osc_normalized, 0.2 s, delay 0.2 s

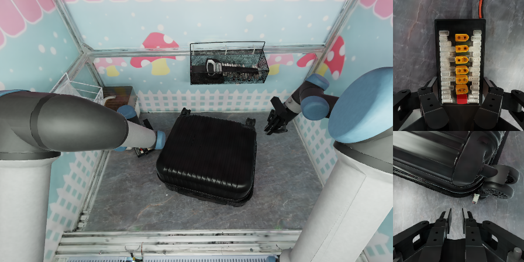R 628 -302 197, -4 37 -93, 99 11 0, 17. L 654 332 24, 2 -5 -100, -87 -49 1, 62. Camera 82 46 880, 63 -1 -78, -2 -100 -1

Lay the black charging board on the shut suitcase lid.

[0.000, 0.000, 0.000, 0.000, 0.000, 0.000, 0.59, -0.058, -0.021, 0.328, -0.001, 0.002, 0.096, 0.48]
